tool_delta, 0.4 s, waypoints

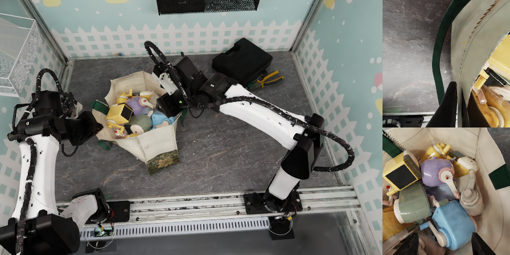R -80 626 441, -57 74 36, 66 15 74, 55. L -304 687 381, 30 82 49, 79 -50 36, 3. Camera 873, 0 87 49, 100 0 0

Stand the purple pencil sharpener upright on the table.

R529506574511497490499 L500500500500500500497
